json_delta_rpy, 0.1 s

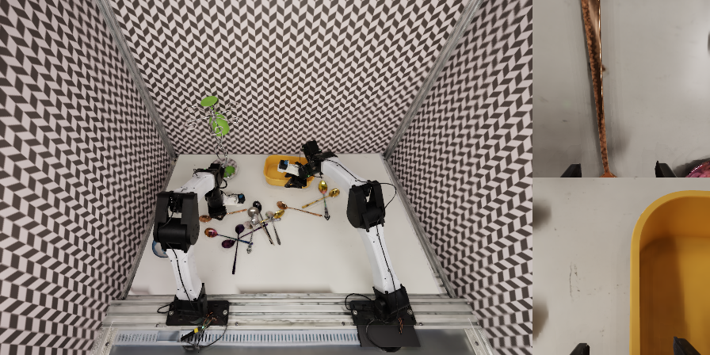R 512 -19 69, 15 64 -75, 99 -10 11, 50. L 361 277 40, -1 1 -100, -97 -25 1, 42. Camera -120 73 871, 63 0 -78, 0 -100 -1

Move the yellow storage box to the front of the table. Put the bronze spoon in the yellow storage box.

{"right": {"position": {"x": -0.4, "y": 0.6, "z": -2.9}, "rotation": {"roll": 0.0, "pitch": 0.2, "yaw": -0.1}, "grip": 0.50}, "left": {"position": {"x": -0.3, "y": -0.6, "z": -5.7}}}
